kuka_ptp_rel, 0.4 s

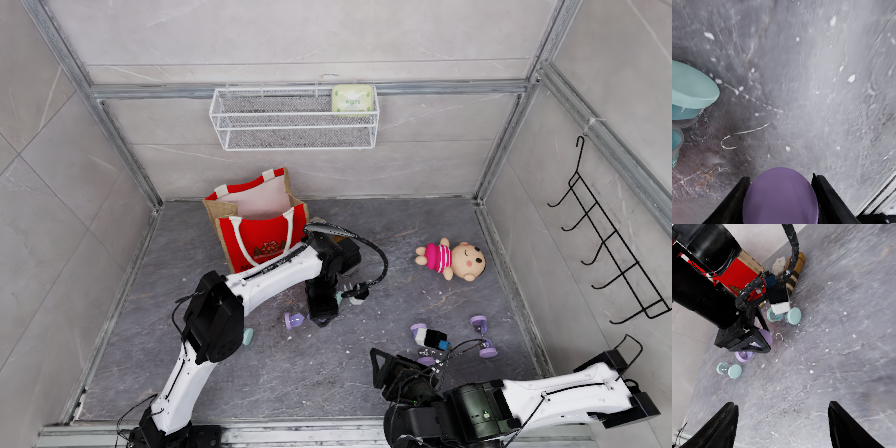R joints 98 34 31 -56 56 101, 121 -156 184, 79 38 -48, -1 -77 -64, 65. L joints -49 131 115 -81 3 31, 269 -14 78, -14 5 -99, -98 -18 13, 43. Camera -110 -51 897, 64 -1 -77, -2 -100 -1

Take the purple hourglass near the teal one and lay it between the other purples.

R: PTP_REL {A1 -0.16, A2 3.30, A3 -6.82, A4 13.98, A5 7.36, A6 -1.92}
R: GRIP(65.6)
L: PTP_REL {A1 0.59, A2 0.89, A3 5.07, A4 1.89, A5 13.25, A6 -8.51}
L: GRIP(0.0)
